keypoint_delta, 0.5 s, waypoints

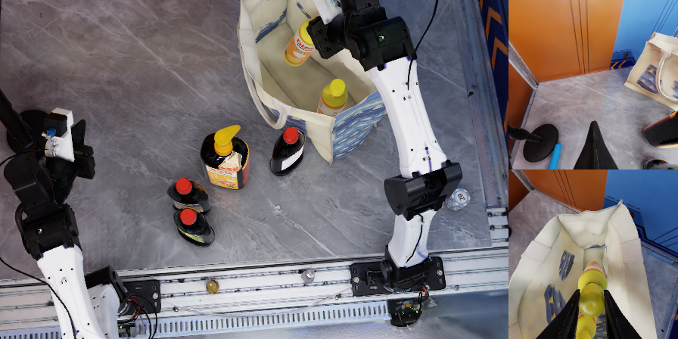R 122 1070 575, -35 79 51, 83 1 56, 30. L -325 1118 391, 21 33 92, 98 -1 -22, 0. Camera 1376, 0 96 27, 100 0 0

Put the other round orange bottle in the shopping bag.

R512546479551529479502528445 L500500500500500500500500500
